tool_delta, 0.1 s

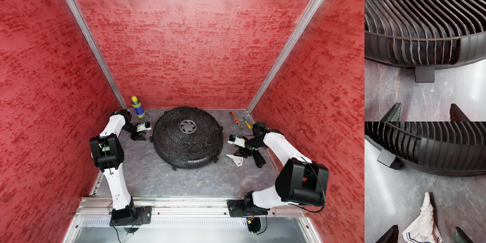R 346 690 334, -38 92 14, 36 1 93, 55. L -262 716 453, 49 87 8, 20 -2 -98, 50. Camera 797, 1 77 63, 100 -1 0

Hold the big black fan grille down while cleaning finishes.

done
